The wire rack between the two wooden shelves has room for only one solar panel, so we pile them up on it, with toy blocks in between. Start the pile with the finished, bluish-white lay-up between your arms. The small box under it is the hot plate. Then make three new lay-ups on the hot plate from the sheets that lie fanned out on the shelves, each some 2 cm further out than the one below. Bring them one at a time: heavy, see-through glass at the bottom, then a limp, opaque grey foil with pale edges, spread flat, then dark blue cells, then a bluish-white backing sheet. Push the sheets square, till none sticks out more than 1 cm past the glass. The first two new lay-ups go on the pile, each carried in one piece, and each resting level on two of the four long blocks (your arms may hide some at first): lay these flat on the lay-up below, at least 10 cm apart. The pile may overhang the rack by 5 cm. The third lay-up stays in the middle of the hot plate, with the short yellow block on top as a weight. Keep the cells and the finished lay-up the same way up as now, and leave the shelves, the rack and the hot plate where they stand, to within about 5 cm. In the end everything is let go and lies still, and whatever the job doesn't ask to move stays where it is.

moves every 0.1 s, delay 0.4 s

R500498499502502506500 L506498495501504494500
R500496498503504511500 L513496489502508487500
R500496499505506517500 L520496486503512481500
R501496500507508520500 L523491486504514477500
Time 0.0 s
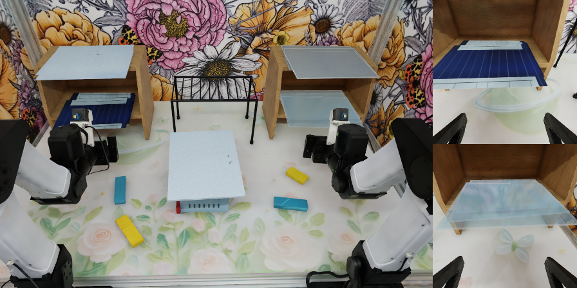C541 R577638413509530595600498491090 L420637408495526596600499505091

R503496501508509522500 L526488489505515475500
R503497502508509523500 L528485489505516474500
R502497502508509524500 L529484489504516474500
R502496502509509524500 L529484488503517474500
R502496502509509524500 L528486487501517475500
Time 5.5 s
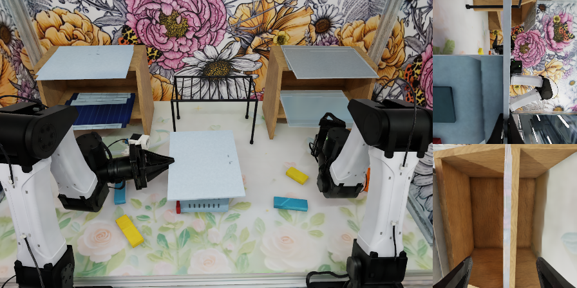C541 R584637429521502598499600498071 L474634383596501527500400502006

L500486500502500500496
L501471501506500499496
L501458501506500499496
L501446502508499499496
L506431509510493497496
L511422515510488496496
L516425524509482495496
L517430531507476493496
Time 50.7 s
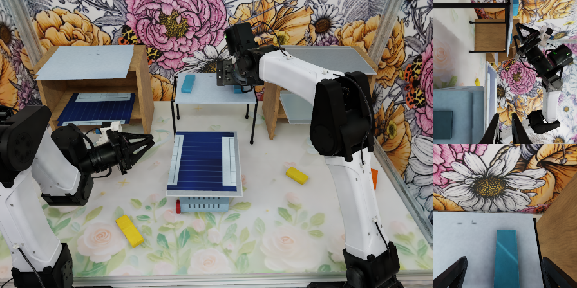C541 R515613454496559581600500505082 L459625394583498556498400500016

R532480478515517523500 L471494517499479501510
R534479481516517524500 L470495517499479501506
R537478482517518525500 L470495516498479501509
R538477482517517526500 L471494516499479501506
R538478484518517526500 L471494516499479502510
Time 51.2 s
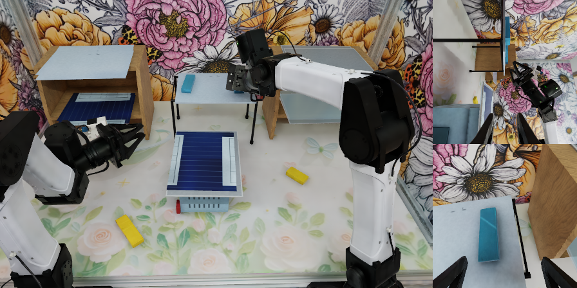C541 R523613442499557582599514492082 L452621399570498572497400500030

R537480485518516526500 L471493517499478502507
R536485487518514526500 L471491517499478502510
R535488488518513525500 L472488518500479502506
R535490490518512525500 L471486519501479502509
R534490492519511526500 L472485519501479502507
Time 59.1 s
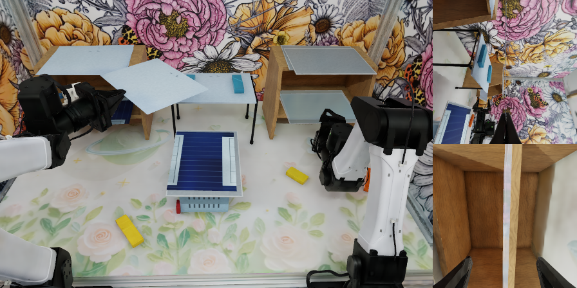C541 R585638435514502599500600498071 L445598404561501579498400503001

L526518471502521500500
L525519473503520500500
L525522474503520500500
L523524477502518500500
L521530478501517500500
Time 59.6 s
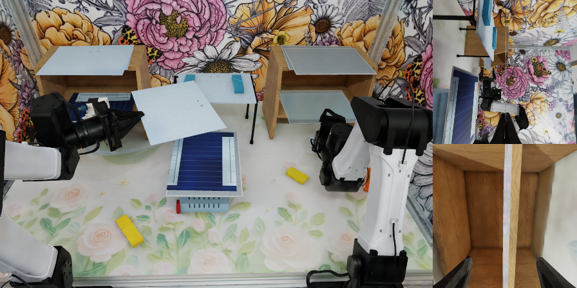C541 R585638435514502599500600498071 L457608394583500556498400503001

L518527480503515500500
L518527482503514500500
L515524483502512500500
L510518486503508499500
L507514488503505499500
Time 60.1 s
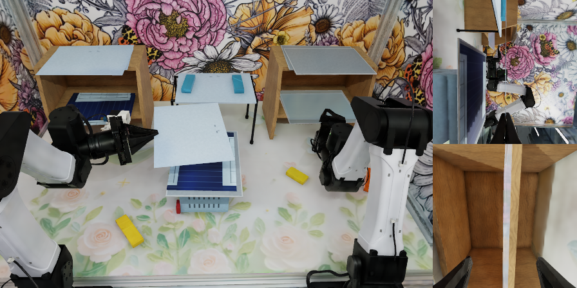C541 R585638435514502599500600498071 L465617389593500537499400503001

L505513490502503499500
L504511490
L504510491
L503510492499502500500
L504511492
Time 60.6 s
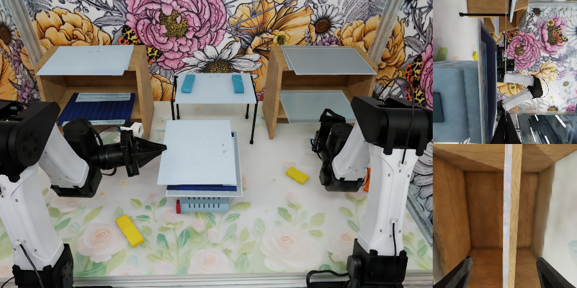C541 R585638435514502599500600498071 L469627387596500526499400502001

L504511492
L503510492
L503507492
L503504492
L503503492
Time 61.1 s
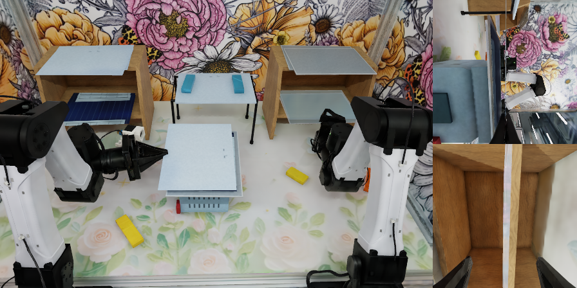C541 R585638435514502599500600498071 L470630386597499525499400500001

L503504492
L502504493
L502503494
L501502497
hold
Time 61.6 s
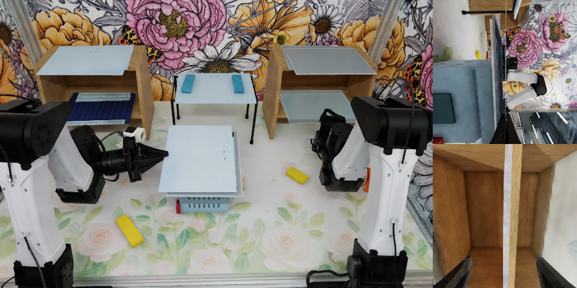C541 R585638435514502599500600498071 L470631386597499525499400500001

hold
hold
hold
L500497501
L500493502
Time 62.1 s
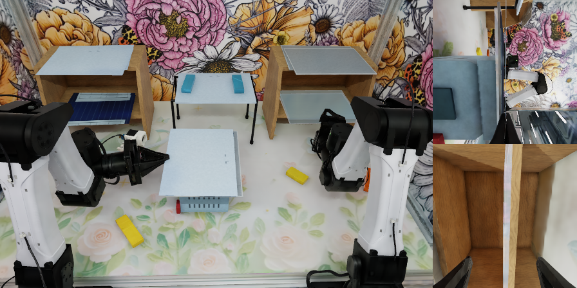C541 R585638435514502599500600498071 L471632384597499524499400501001

L499493503
L499492504
L499493503
L499493503
L499494504
L499494504
L500496503
L500498503
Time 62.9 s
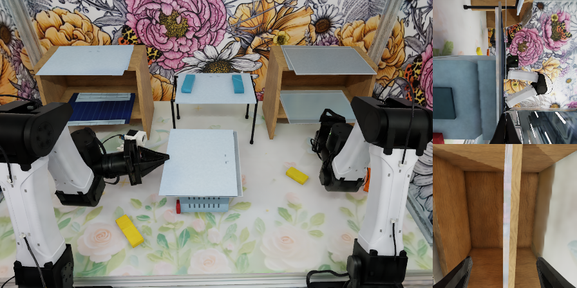C541 R585638435514502599500600498071 L471632384597499524499400502001

L500499503
L499501503
L499501503
L499500503
L500500503
L500500503
L500500503
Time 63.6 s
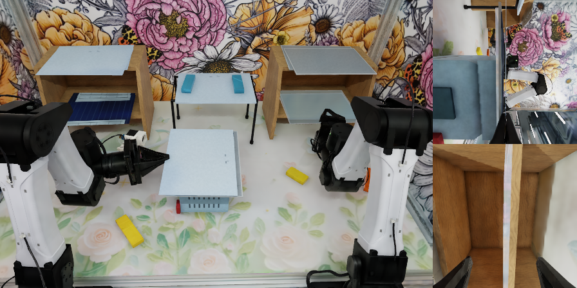C541 R585638435514502599500600498071 L471632385597500524499400502001

L500500502
hold
hold
hold
L500500500500500500520
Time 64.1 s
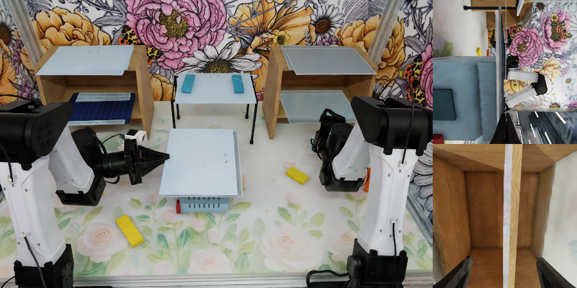C541 R585638435514502599500600498071 L471632385597499524499400502001

L500500500500500500520
L487500500500500500514
L477501501
L475502500
L485501503500498501500
L496500504500497500500
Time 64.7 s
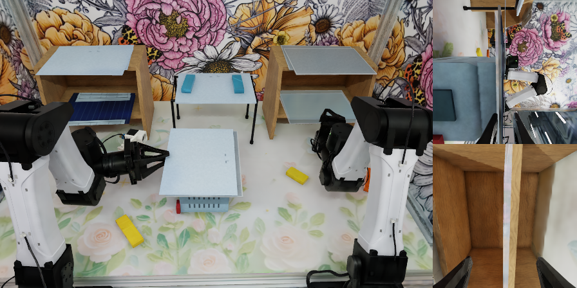C541 R585638435514502599500600498071 L471632385597499524499400502020

L501499503500497500481
L501498503501498500481
L506498502501498500494
L511498501
L514498501
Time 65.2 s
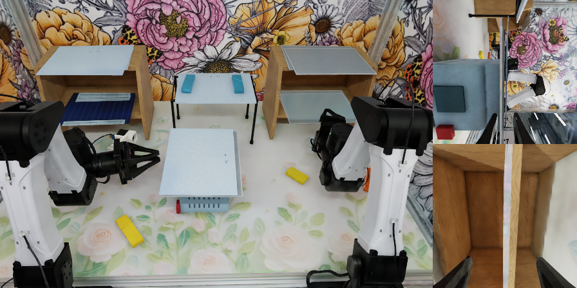C541 R585638435514502599500600498071 L464632386596499526499400502014

L509498501
L506498503
L506498503
L508498502
L510498501
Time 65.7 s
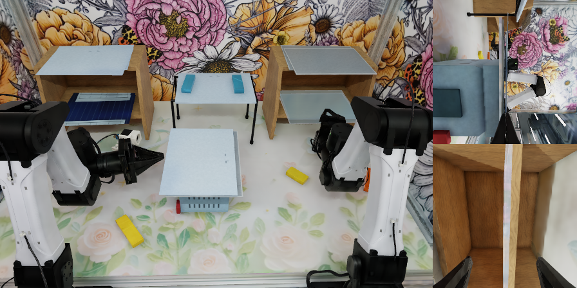C541 R585638435514502599500600498071 L468632386597499526499400502000

L509498502
L506498502
L503498502
L501498502
L500498502
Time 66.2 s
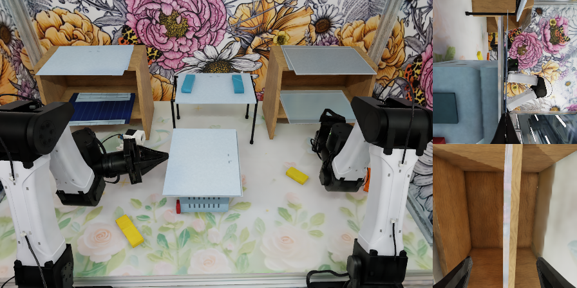C541 R585638435514502599500600498071 L470632387596499527498400502000

L500498501
L501498501
L501497501
L501497500
L500497500
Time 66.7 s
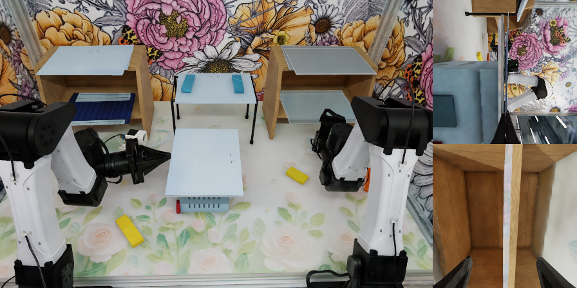C541 R585638435514502599500600498071 L471632387596499527498400502000

hold
hold
hold
L495501500500501500500
L490502500499503502500
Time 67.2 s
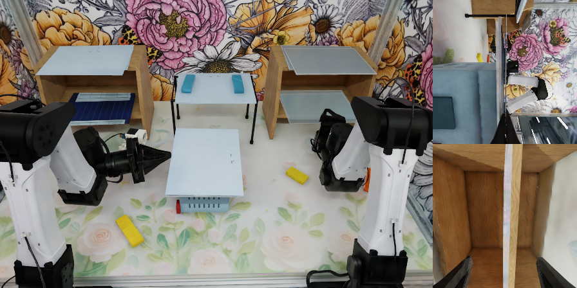C541 R585638435514502599500600498071 L472632387596499528499400501000

L491502500499503502540
L493501500500503501540
L497502498500502500525
L498503498
L504503496
L508503494
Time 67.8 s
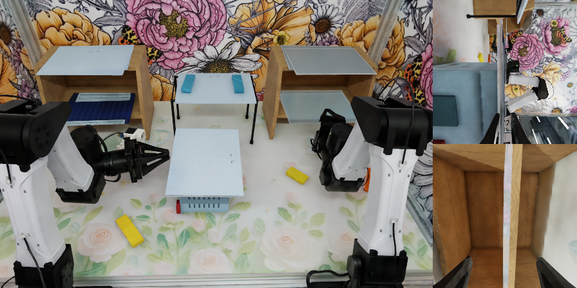C541 R585638435514502599500600498071 L470632388596501528500400501027

L512503493
L509503494
L508503495
L506503496
L508503495
